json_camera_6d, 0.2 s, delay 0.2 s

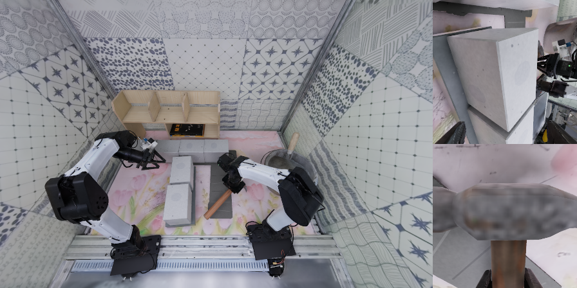R 83 242 763, -2 64 77, 73 54 -43, 25. L -279 97 695, 76 38 52, 65 -44 -62, 70. Camera 804, 0 -63 -78
{"right": {"position": [0.083, 0.242, 0.763], "rotation": [0.688, -0.551, 0.473, 0.726, 0.540, -0.426], "gripper": 0.025}, "left": {"position": [-0.279, 0.097, 0.695], "rotation": [0.007, -0.816, 0.578, 0.647, -0.437, -0.625], "gripper": 0.070}}

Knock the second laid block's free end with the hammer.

{"right": {"position": [0.111, 0.176, 0.772], "rotation": [0.499, -0.634, 0.591, 0.866, 0.391, -0.311], "gripper": 0.000}, "left": {"position": [-0.279, 0.097, 0.695], "rotation": [0.008, -0.816, 0.578, 0.648, -0.436, -0.625], "gripper": 0.070}}
